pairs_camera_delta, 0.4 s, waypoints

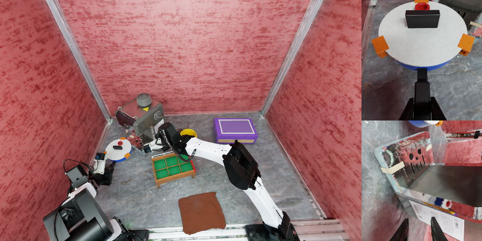R -127 100 851, -57 -3 82, -32 -91 -25, 24. L -361 250 784, 9 -12 99, 99 7 -8, 18. Camera 803, -2 -70 -71

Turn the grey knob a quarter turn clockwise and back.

R: position x=+0 y=+0 z=+0 | L: position x=+5 y=-15 z=+16 rotation rx=-0.6 ry=-0.4 rz=-0.2 grip=-18
